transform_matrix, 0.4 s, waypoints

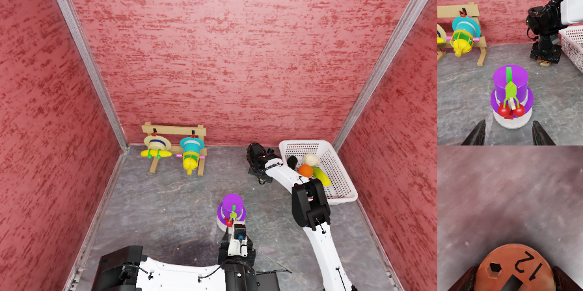R 555 -151 15, 45 -22 -86, -46 -89 -1, 65. L 181 14 210, 96 -1 -28, -2 -100 -4, 40. Camera -97 72 888, 69 0 -72, 1 -100 2
right matrix: 0.766 -0.457 0.453 0.555 -0.399 -0.889 -0.223 -0.151 0.505 -0.010 -0.863 0.015; gripper: 0.065
left matrix: 0.279 -0.020 0.960 0.181 -0.045 -0.999 -0.008 0.014 0.959 -0.041 -0.279 0.210; gripper: 0.040

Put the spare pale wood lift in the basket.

right matrix: 0.826 -0.412 0.384 0.486 -0.360 -0.911 -0.202 -0.196 0.433 0.029 -0.901 0.148; gripper: 0.053
